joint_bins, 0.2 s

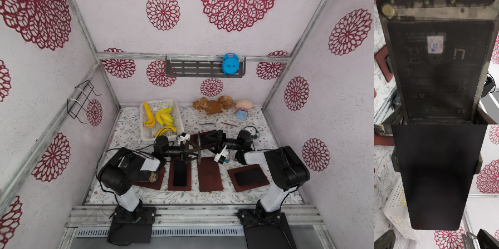R joints 16 102 39 61 -67 -89, 316 -48 192, 11 99 -2, 2 1 100, 91. L joints -27 97 32 64 62 -92, 250 6 192, 0 -100 0, 4 0 100, 73. Camera -135 67 876, 64 -1 -77, 1 -100 2

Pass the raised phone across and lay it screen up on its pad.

128 128 128 128 128 128 255 128 128 128 129 128 128 89
